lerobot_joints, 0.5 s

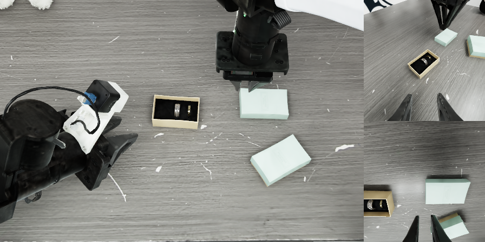R joints 36 110 82 -64 0 39, 286 -97 79, -1 -1 -100, -4 -100 1, 18. L joints -46 53 7 19 0 0, 195 92 89, 59 -64 -49, -74 -67 0, 31. Camera -122 14 733, 46 -2 -89, 0 -100 2
{"right_j1.pos": 36.1, "right_j2.pos": 109.6, "right_j3.pos": 82.4, "right_j4.pos": -63.8, "right_j5.pos": -0.2, "right_j6.pos": 38.6, "right_grip.pos": 20, "left_j1.pos": -46.5, "left_j2.pos": 53.5, "left_j3.pos": 7.5, "left_j4.pos": 18.9, "left_j5.pos": 0.0, "left_j6.pos": 0.5, "left_grip.pos": 35}

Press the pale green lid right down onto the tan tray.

{"right_j1.pos": 33.8, "right_j2.pos": 109.0, "right_j3.pos": 78.3, "right_j4.pos": -60.4, "right_j5.pos": -0.3, "right_j6.pos": 36.7, "right_grip.pos": 100, "left_j1.pos": -46.5, "left_j2.pos": 53.5, "left_j3.pos": 7.5, "left_j4.pos": 18.9, "left_j5.pos": 0.0, "left_j6.pos": 0.5, "left_grip.pos": 35}
